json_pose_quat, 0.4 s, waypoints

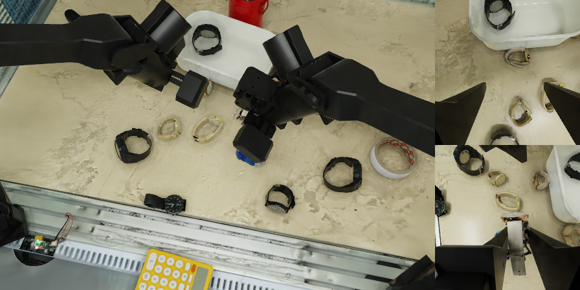R 272 -52 113, 19 50 -84, 96 -28 5, 21. L 337 119 101, 46 -14 -88, -31 -95 -2, 82. Camera -102 -64 710, 45 9 -89, 19 -98 0
{"right": {"position": [0.272, -0.052, 0.113], "rotation": [0.147, -0.762, -0.584, -0.238], "gripper": 0.021}, "left": {"position": [0.337, 0.119, 0.101], "rotation": [0.031, 0.956, -0.157, 0.246], "gripper": 0.082}}

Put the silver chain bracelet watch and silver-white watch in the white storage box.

{"right": {"position": [0.425, -0.010, 0.144], "rotation": [0.136, -0.852, -0.383, -0.331], "gripper": 0.000}, "left": {"position": [0.249, 0.136, 0.082], "rotation": [0.058, 0.940, -0.256, 0.216], "gripper": 0.083}}
